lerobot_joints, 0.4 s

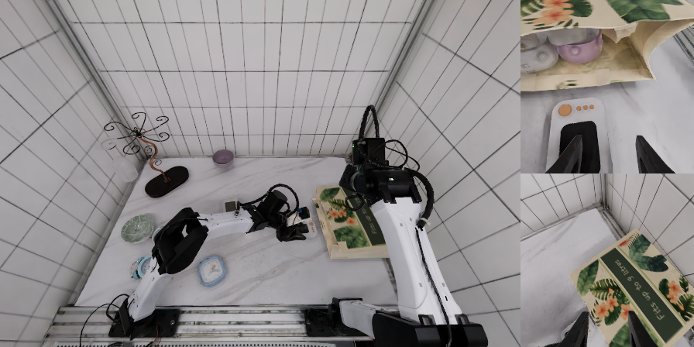R joints 1 76 90 -64 21 23, 329 -363 315, 60 -35 -72, -50 -86 0, 36. L joints -53 133 94 -3 37 21, 275 -220 70, -11 -84 -53, -99 7 10, 46. Camera -54 -59 800, 65 0 -76, 0 -100 0
{"right_j1.pos": 0.6, "right_j2.pos": 75.9, "right_j3.pos": 90.0, "right_j4.pos": -64.0, "right_j5.pos": 20.7, "right_j6.pos": 23.2, "right_grip.pos": 39, "left_j1.pos": -52.9, "left_j2.pos": 132.8, "left_j3.pos": 94.0, "left_j4.pos": -2.9, "left_j5.pos": 36.5, "left_j6.pos": 21.0, "left_grip.pos": 50}

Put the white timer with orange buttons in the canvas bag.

{"right_j1.pos": 0.6, "right_j2.pos": 75.9, "right_j3.pos": 90.0, "right_j4.pos": -64.0, "right_j5.pos": 20.7, "right_j6.pos": 23.2, "right_grip.pos": 38, "left_j1.pos": -52.7, "left_j2.pos": 132.3, "left_j3.pos": 91.3, "left_j4.pos": 1.7, "left_j5.pos": 30.8, "left_j6.pos": 19.1, "left_grip.pos": 95}
